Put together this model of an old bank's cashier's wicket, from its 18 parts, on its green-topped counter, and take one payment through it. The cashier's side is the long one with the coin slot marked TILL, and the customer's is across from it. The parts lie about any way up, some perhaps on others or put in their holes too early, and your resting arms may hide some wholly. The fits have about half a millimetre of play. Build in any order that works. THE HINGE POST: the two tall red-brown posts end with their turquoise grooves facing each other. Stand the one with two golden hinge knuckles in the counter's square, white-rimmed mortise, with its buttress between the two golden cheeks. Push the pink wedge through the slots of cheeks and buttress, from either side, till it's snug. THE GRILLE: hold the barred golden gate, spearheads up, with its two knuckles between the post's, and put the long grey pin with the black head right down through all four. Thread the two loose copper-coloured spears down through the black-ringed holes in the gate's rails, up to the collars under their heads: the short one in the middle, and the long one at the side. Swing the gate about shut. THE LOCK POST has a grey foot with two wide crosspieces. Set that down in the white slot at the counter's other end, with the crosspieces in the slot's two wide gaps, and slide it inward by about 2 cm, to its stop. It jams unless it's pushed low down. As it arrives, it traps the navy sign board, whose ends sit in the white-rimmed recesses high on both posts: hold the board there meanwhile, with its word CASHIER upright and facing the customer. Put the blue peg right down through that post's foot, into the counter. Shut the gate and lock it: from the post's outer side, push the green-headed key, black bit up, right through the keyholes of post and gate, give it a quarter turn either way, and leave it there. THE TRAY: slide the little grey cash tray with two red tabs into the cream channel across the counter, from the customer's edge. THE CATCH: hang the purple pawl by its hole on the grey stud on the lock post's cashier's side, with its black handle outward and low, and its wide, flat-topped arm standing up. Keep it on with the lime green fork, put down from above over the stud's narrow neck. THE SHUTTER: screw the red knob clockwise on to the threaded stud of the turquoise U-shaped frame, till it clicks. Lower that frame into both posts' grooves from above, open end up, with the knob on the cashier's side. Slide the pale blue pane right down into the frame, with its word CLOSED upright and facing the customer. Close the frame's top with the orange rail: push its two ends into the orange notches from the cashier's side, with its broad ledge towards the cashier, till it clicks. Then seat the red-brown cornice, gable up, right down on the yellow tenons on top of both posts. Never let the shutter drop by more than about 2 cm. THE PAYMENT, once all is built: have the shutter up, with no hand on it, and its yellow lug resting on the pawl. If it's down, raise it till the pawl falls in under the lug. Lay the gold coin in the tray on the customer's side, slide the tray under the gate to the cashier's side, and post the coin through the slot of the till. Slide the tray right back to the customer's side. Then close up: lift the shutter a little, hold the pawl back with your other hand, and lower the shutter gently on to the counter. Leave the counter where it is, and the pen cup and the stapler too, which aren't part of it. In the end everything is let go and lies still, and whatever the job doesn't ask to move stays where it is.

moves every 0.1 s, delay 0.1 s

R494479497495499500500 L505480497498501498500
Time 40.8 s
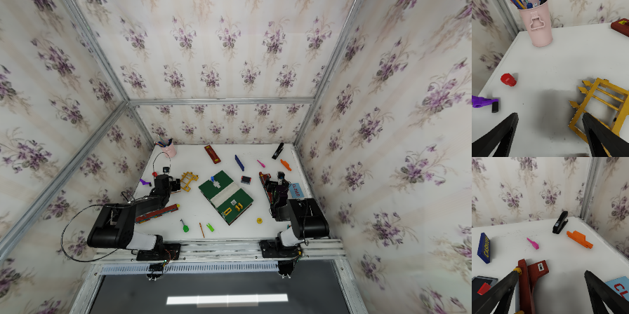C550 R561694377511519598599506488084 L397701375477554581597516518084

R489458495490497500500 L510459494496501497500
R486438493486497501500 L514439493495501496500
R483444490479497501500 L516430493494502495500
R482477483466497500500 L517443485488502495500
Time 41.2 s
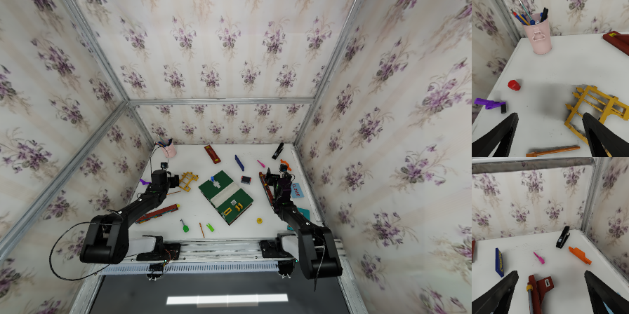C550 R557665378507514599599508492084 L400682376479553582598512517084

R482498479458497499500 L516457477482502495500
R483502475458497498500 L520462472479503495500
R484497473462497498500 L522459470479503494500
R486502473465498498500 L525464468479504493500
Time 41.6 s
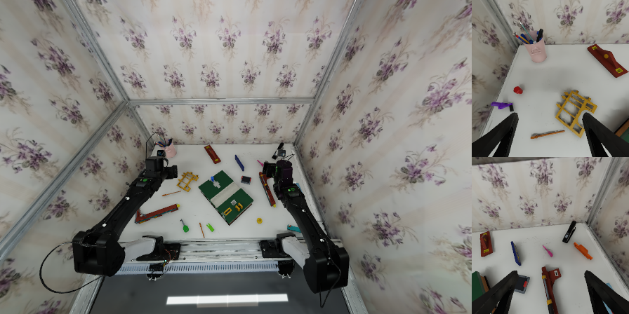C550 R550655376501544590600506496084 L406663373485563576599509512084

R488507474469498498500 L524476468478503493500
R491509476473499498500 L521491469477503494500
R491508478477499498500 L520502470477503494500
R491504480481499499500 L518504472480502495500
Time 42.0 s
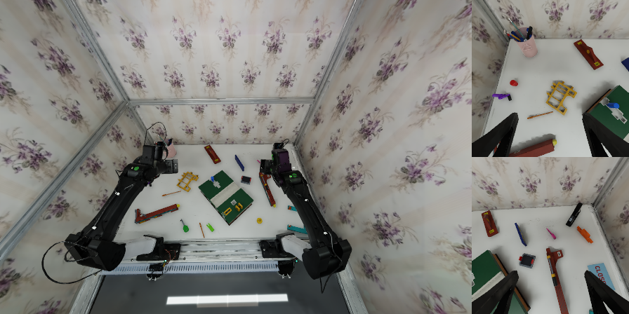C550 R546654372500563578600503497084 L413654368492573568600504507084

R492502483484498499500 L517503475484502495500
R493501485487499499500 L515501479487502496500
R494501487489499500500 L511500484490501496500
R492501488490498500500 L507499489493501497500
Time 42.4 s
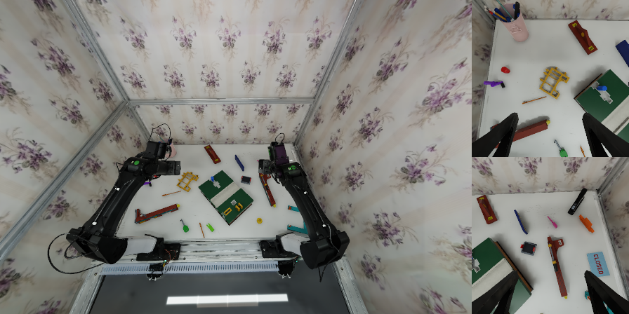C550 R544655369500574568600501498084 L418654362497583556600500504084

R492500489490498501500 L504499493496500498500
R490498490489498501500 L502498495
R489499489489498501500 L502497497
R490499489489498500500 L502496498
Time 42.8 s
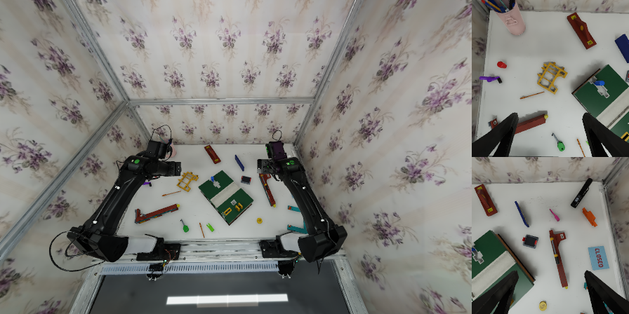C550 R542654367499580560600501500084 L419655361499585552600499504084

R493501489492499500500 L502496498
R496500491495499500500 L502496499
R498500492497500501500 L501498499
R498499495
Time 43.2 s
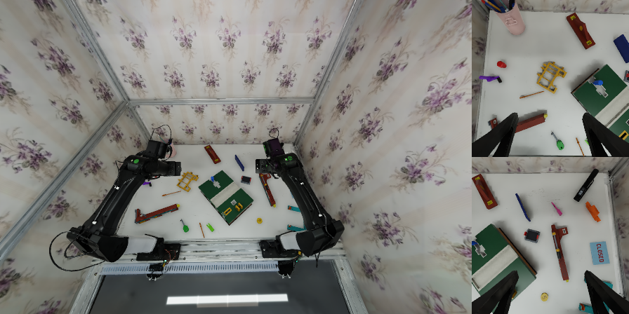C550 R540655366499584555600501501084 L420654360499585553600498504084

R498498496
R498497496
R498497497
R498497498
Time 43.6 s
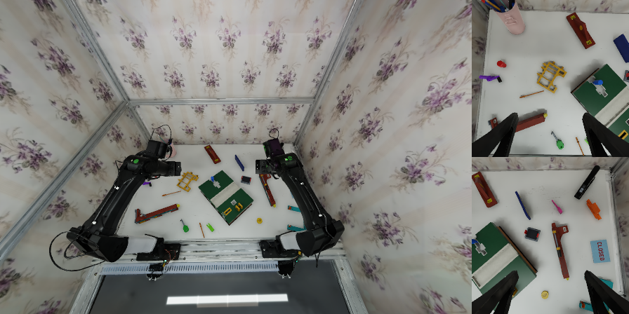C550 R540655365498584554600501501084 L420654360499585552600498504084

R499498499
hold
hold
hold
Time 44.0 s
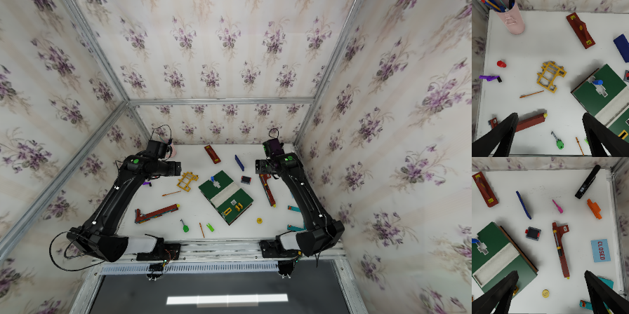C550 R540655364498584553600502501084 L420654360499585552600498504084

R506512497499498499463 L501494494502504497500
R512526493498496499463 L503489487503508494500
R517535491497495498481 L503485482505511493500
R519538491498494498500 L504483477506513492500
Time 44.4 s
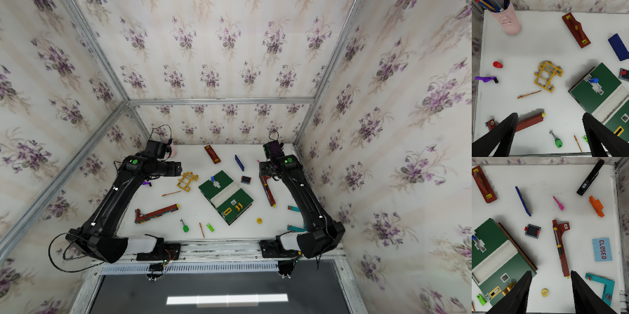C550 R542661361498587550600501502048 L421652358506584554600493499084

R516536493500492499500 L506486474505515492500
R513533494501492499500 L509491476503515492500
R511533494502491500500 L511494476503516493500
R511534494503491500500 L512495475503517492500
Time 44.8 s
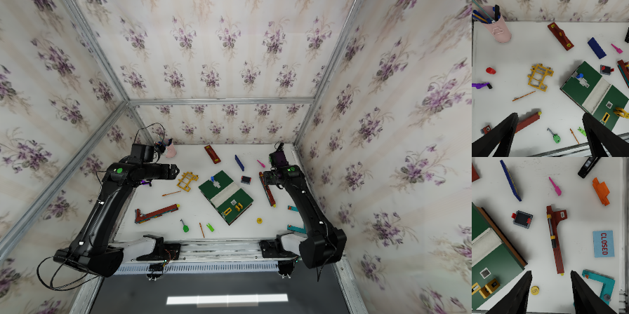C550 R547672358497588547600500506048 L422646352518579558598487488084

R511533493503492500500 L511495476504516493500
R510533492504491500500 L512493476505517493500
R510534492505491500500 L515493475505518492500
R509533492505491500500 L514495477505517493500
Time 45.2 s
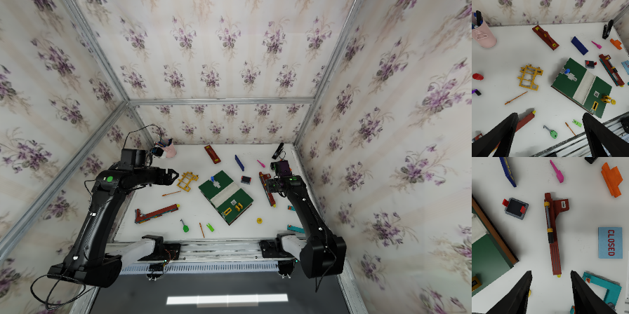C550 R551683353494589546599501512048 L425643346532574559594480474084

R508531493506491500500 L514495477505516493500
R506527496506491500500 L514496479505515494500
R505525496506492500500 L513497481504514494500
R504520498506493500500 L511498483503513495500
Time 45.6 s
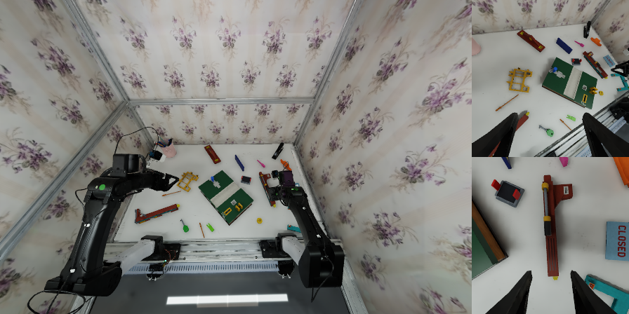C550 R554694349490588547598501518048 L429640340544569558589476460084

R503514500505494500500 L508500488502510496500
R501511503504495500500 L508500488502509496500
R499510506503496500500 L508500487503509496500
R498512505502497500500 L507500487503509495500
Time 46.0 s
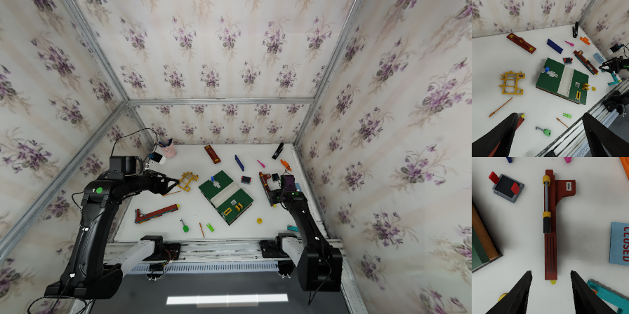C550 R554697348488586550598501522048 L431638337552565555584474452084

R498513504 L507500487503508495500
R498514504 L507500488503508496500
R498513504 L508500488503509496500
R498513503 L507500490502508496500
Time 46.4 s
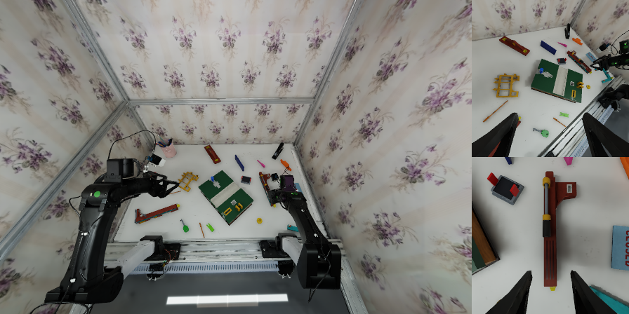C550 R554699350488585551597500522048 L433637334558561554579473446084

R498511501 L505501492501506497500
R499510500 L504502494501504498500
R499508499 L502503496501503498500
R499509498 L501503496
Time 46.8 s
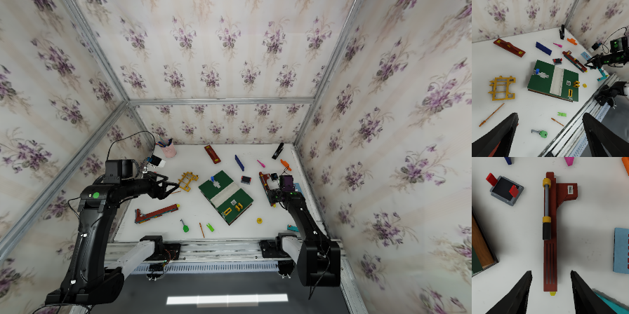C550 R554700351488585551597500523048 L434637332561560552577472443084

R499509497 L501503497
R500509497 L501503497
R500507498 L501502498
R500503499
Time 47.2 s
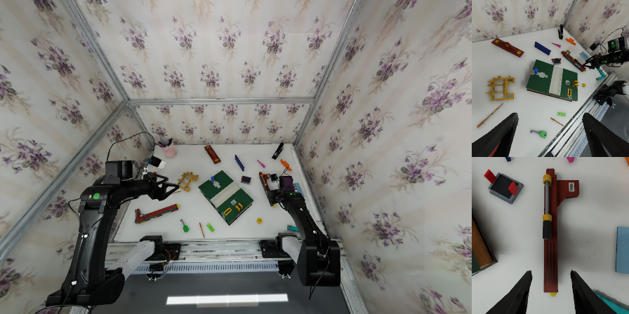C550 R554702351488586550597501523048 L434638332562559551576471442084

hold
hold
hold
hold
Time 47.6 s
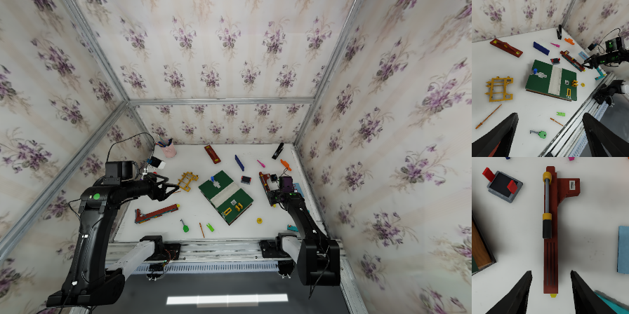C550 R554702351488586550597500523048 L434638331563559551575471441084

hold
R501505504500500501500
R502511507499501503500
R501516510498501504500
R499519512499500504500
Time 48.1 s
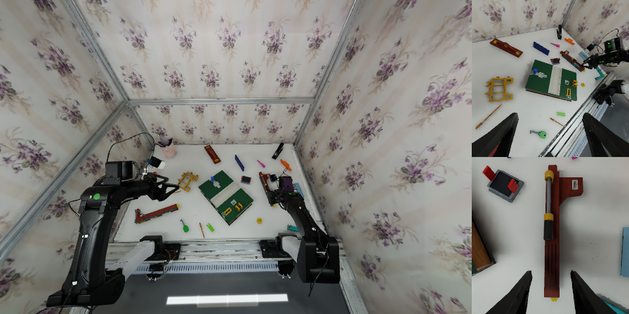C550 R553704351486586549597502524048 L434638331563559551575471441084

R496518515501500503500
R494519516502501503500
R495516516502502502500
R496513516502502501500
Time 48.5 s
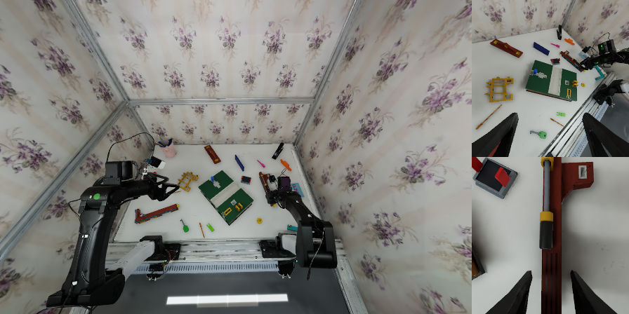C550 R553712354484587547597505524048 L434637332563559551575471441084

R496508514503502501500
R497506512503502501500
R499504508
R500502505
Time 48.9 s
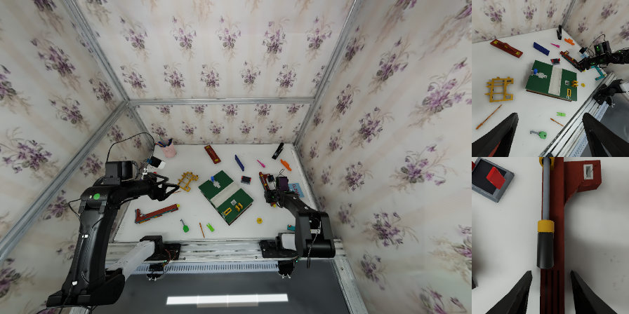C550 R552715357483586548597506524048 L434637332563559551575471441084

R500501503
hold
R500502500499502500460
R500502499499502500460
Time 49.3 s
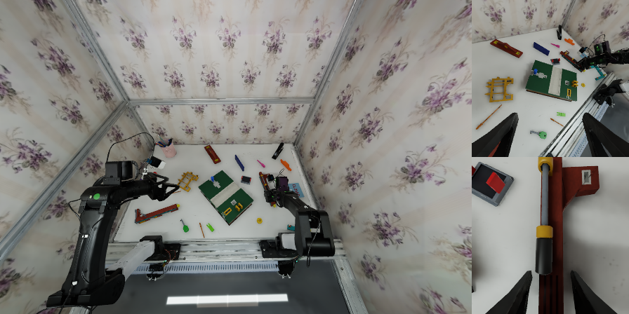C550 R552715358483585550597505523028 L434637332563559551575471441084

R500502499499501500472
R500502499499501500477
R500502499499501500477
R500502499499501500477
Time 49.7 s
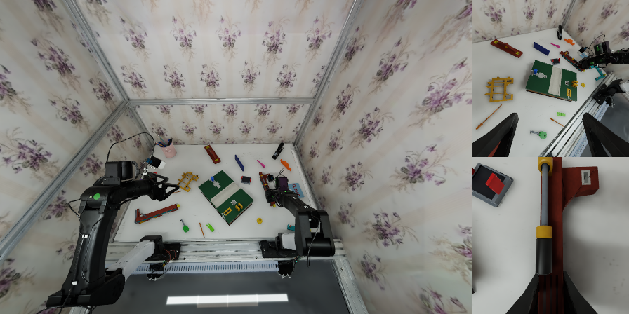C550 R552715359484585550597505523024 L434637332563559551575471441084

R500493499
R500484499
R500475498
R500468499
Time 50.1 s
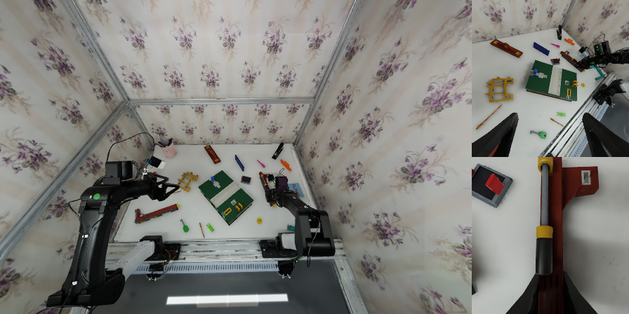C550 R552715358484586549597506522024 L434637332563559551575471441084

R500471501
R501478503
R501486502
R501488503
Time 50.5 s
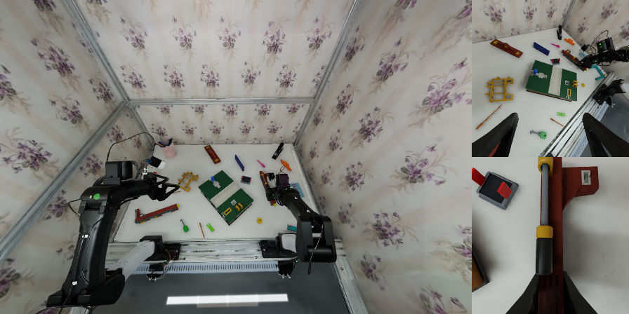C550 R551710357484587547597507521024 L434637332563559551575471441084

R501486506503499499490
R501486507504499499490
R501487507504499499490
R501490505503499499490
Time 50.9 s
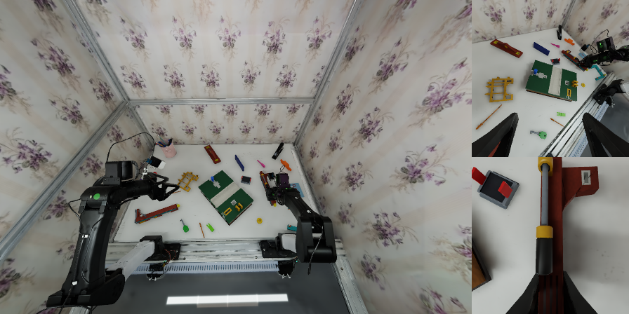C550 R551709357484587547597507521024 L434637332563559551575471441084

R501495503
hold
hold
hold
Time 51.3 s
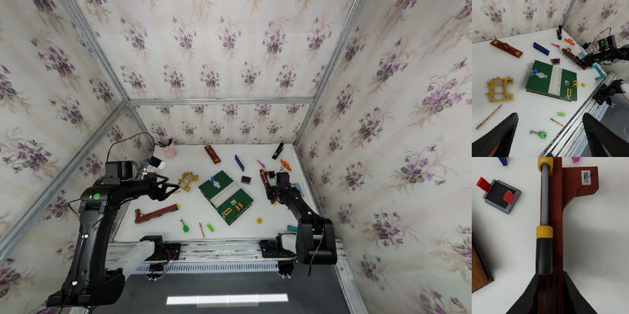C550 R551707358484586549597506522024 L434637332563559551575471441084

hold
hold
L508502503500499506470
L516503506501499512470
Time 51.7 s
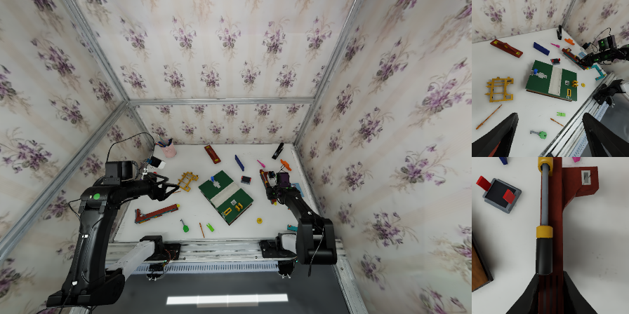C550 R551707358484586549597505523024 L434638332561560552576472442070

L523503511503497515484
L521500518505491516500
R488493503497501505490 L516497523508486514500
R476485507494502509490 L514495525509484512500
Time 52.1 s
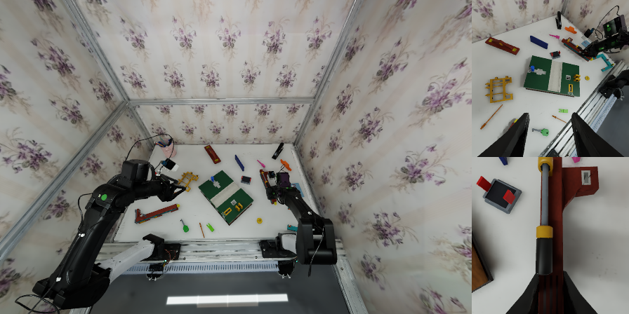C550 R551706358484586549597506522024 L443641331555568548576483437054

R465478509491503513490 L512494525509483509500
R459478505488504515490 L514493522510484508500
R458482498485505516490 L517491518512485506500
R458485493483505516490 L520491515513486505500
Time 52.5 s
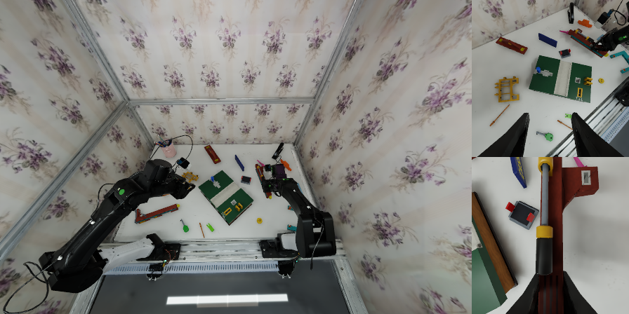C550 R542698364477586546596515522024 L451644335542572555582496443054

R458485489482506515490 L522492513513486504500
R458484487481506514490 L523494511513485504500
R459484487481506513490 L523495509513486504500
R459484484480506512490 L522495506514487503500
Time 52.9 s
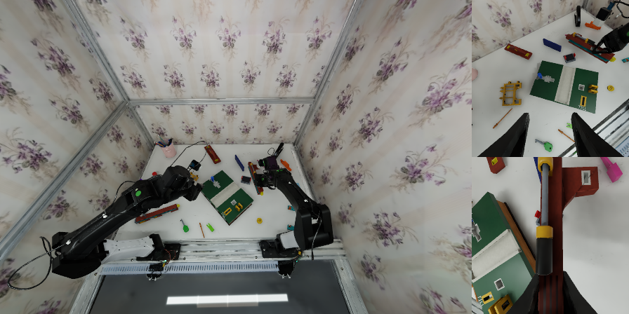C550 R529690365467587536594529516024 L460646336533570564585507449054

R460485482479506512490 L521494503515487502500
R460485479478506511490 L522495501515488502500
R461484477478506510490 L522498498516489502500
R462484475477507508490 L521500496516490502500
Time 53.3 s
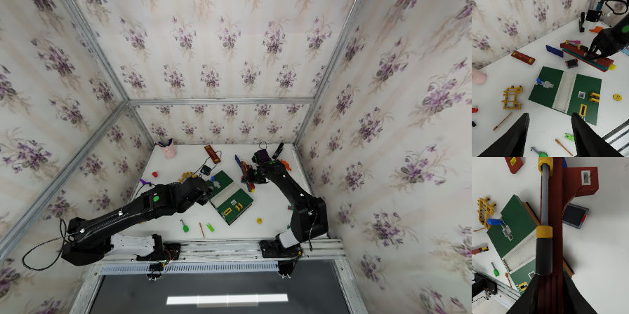C550 R515682362458588524591541507024 L470647334524563574588518456054

R463484473477506507490 L520500493516490502500
R464484471476507506490 L518501491516491502500
R466485469476507505490 L518502489517492503500
R468486468476506504490 L517502488517493502500
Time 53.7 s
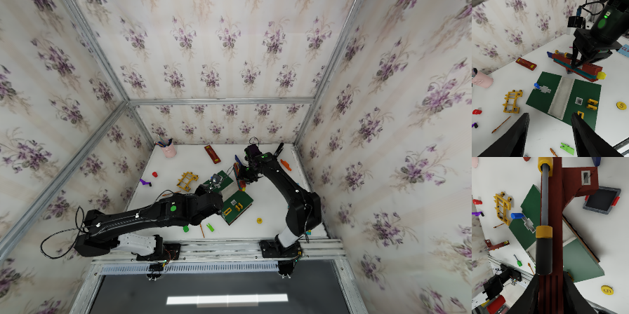C550 R504675358454588513588547498024 L477649331521555581589525461054

R469486466475506502490 L516503486518494502500
R470486464475506501490 L516505484519494503500
R473488464476506500490 L514505484519495503500
R484495471480505500490 L513505483519496503500
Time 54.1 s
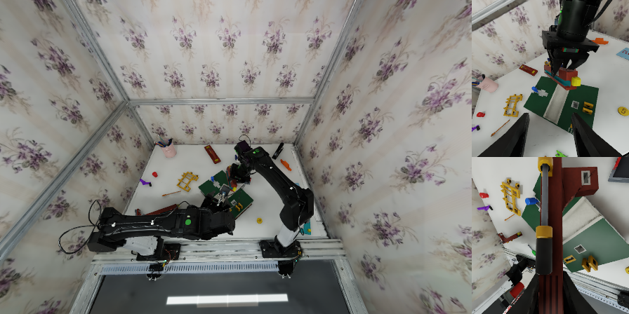C550 R493668351451587500586549486024 L485652325518543588588532466054

R494501480485505499490 L510504483519497502500
R500505487489504498490 L509502484518498502500
R500506491492502499490 L507501486516498502500
R499505493494501499490 L503499497512498502500
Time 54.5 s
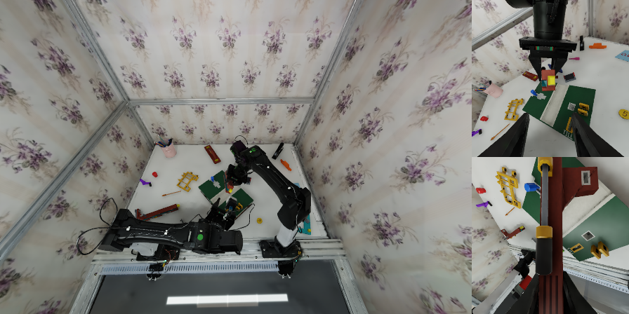C550 R490666347451587494586547479024 L489656319517532593587539471054

R499505493494500500490 L500498505509497502500
R499505494495500499490 L499497509507498503500
R499503496497500500490 L499495510506498503500
R500502497 L498496512506498503500
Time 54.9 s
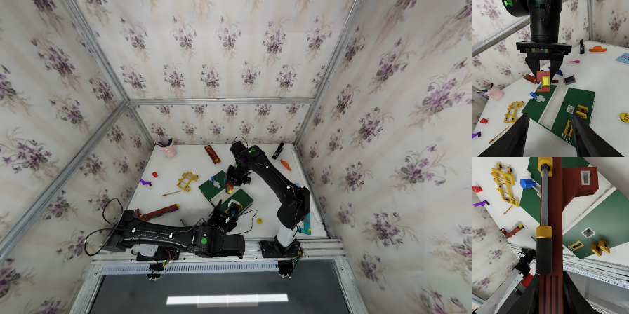C550 R490667346451587491586546476024 L491657319517527595587540473054

L497494511506498503500
L497493510505499503500
L497491507505499502500
L496490504504499501500
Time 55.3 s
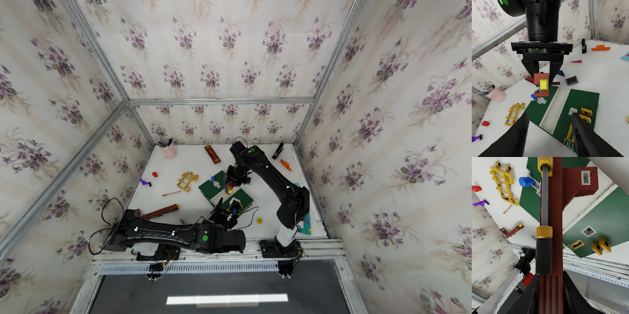C550 R490667345451587490586546475024 L492659322516526595586543474054

L496491502504499501500
L495492501503498501500
L495493501503498501500
R500498501 L494493501503498502500
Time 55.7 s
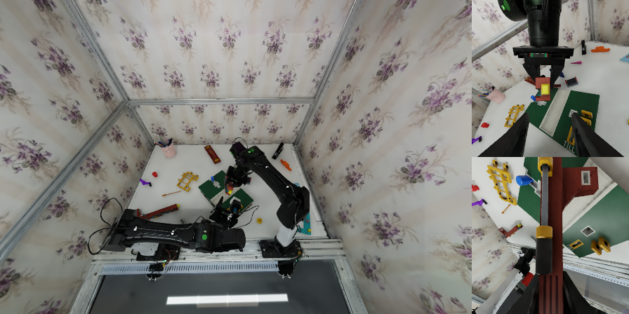C550 R490668345451587489586545475024 L492658322517525595586543474054

R500498501 L495493501503498501500
R500498501 L496493501
R500498501 L498494501
R500498500 L499495500
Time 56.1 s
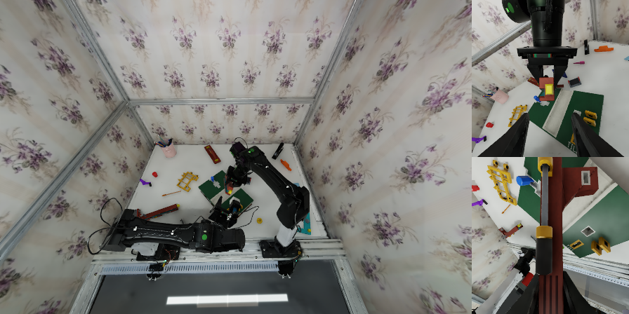C550 R490668345451587489586545475024 L491657323515523596586545476054

R500498500 L500497500
R500498500 L501498500
L501499500
hold
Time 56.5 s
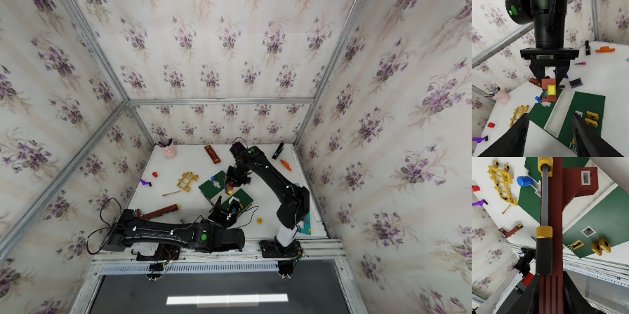C550 R490668345451587489586545475024 L490657323514522596586545477054

hold
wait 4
L501500505
L501500510
L502502517
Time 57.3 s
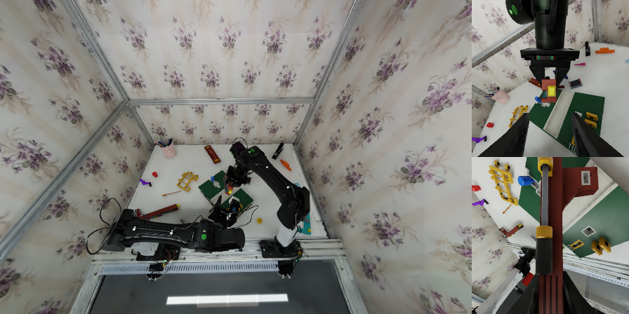C550 R490667345451587490586546476024 L490656323514522596587544477054

L503508521
L506513521498503504500
L509515519498504504500
L510513515498505503500
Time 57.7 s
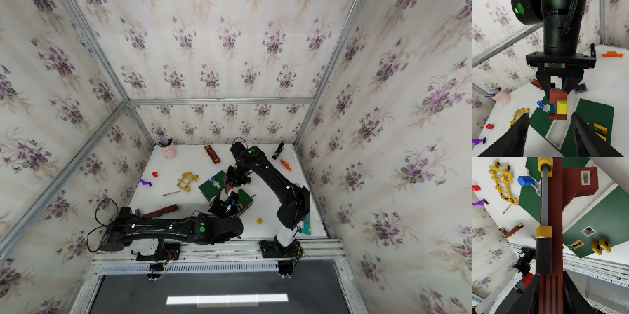C550 R490667345451587490586546476024 L490655330512521597588543480054

L509512509498505502500
L509511507498505502500
L508512506498504502500
L506513508498504503500
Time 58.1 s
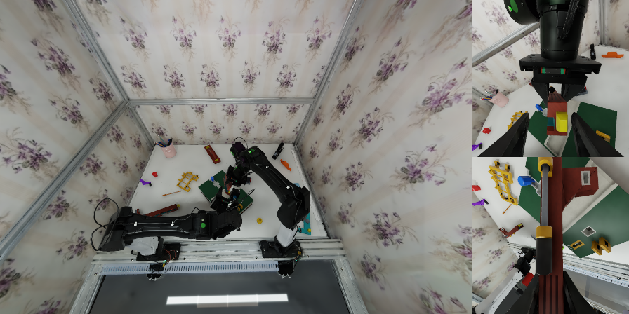C550 R490667345451587490586546476024 L491655334513521597588542479054

L506514507498504503500
L506516507498504504500
L507515507498504503500
L506515505498503503500
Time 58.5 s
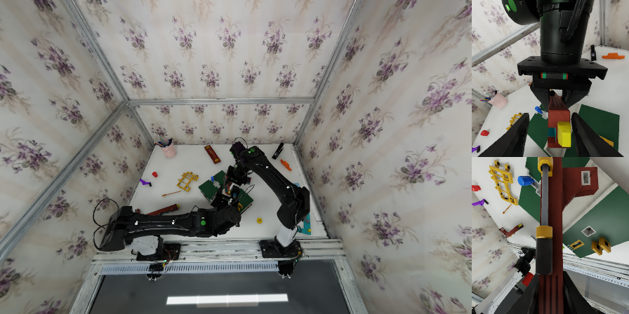C550 R490667345451587490586546476024 L491655337513521597588542479054

L506516503498503504500
L506516501498504504500
L506517500498504504500
L505517500498503504500
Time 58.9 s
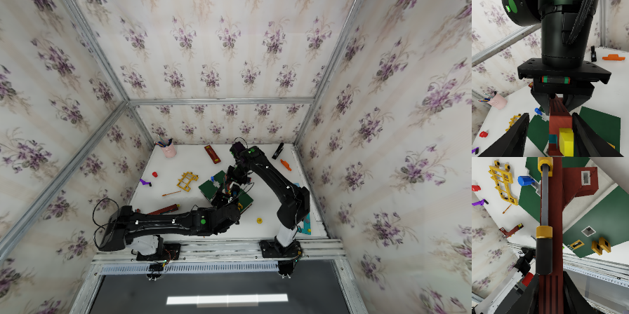C550 R490667345451587490586546476024 L492655338514520597588542479054

L505517500498503504460
L504514500498502504460
L504511500499502503465
R503500499 L500509501499500503477
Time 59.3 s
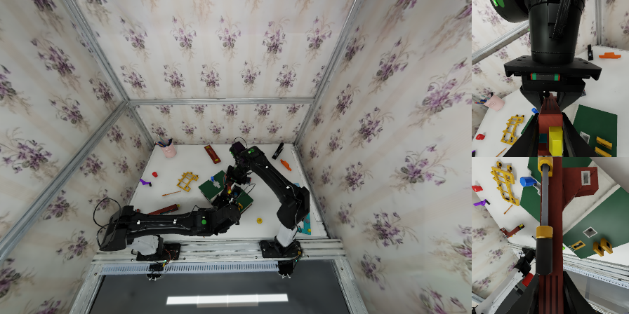C550 R489667345451586490585546476024 L493657338516522596588542476024

R502500499 L500508501499500503477
R502500498 L499508500499500504477
L499507500499500504490
L499507500499500504490
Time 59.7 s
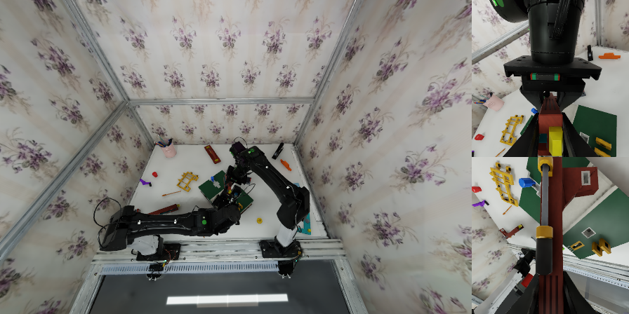C550 R490667345451587491586545476024 L493657338516521596588542476024

L499507500499500504490
L499506500499500503490
L499505500499500503490
R499499499 L499505500499500503490
R499499499 L499505500499500503490
R499499498 L499505500
R498499498 L499505500
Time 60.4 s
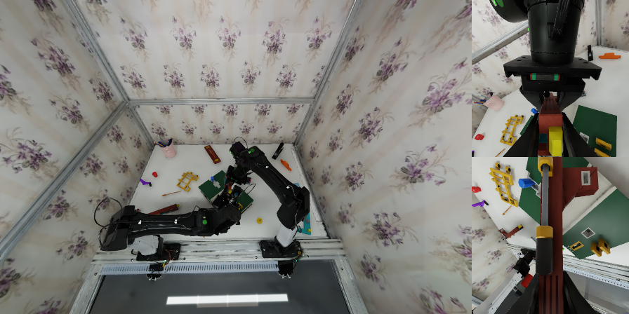C550 R490668346452587491586545476024 L493657338516521596588542476024

R498499498 L498505500
R499499499 L499505500
L499505500
L498505500
R499499498 L498505500
R499499498499500500514 L498505500
R499499499499500500513 L499505500
R499499499499500500511 L499505500
R502502504 L501492499501500495490
